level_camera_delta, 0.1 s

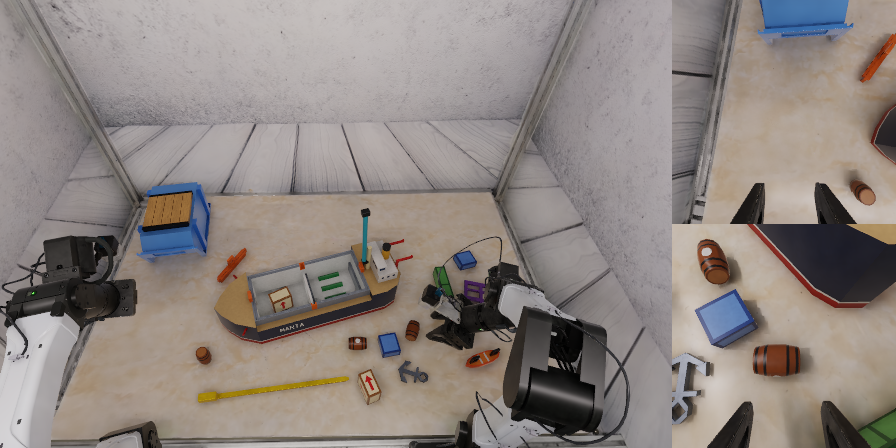R 222 812 404, -60 77 23, 36 0 93, 51. L -429 665 392, -14 84 53, 99 8 14, 33. Camera 865, 0 75 66, 100 1 0

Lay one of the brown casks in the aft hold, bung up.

R487488500503500508501 L500500500500500500501
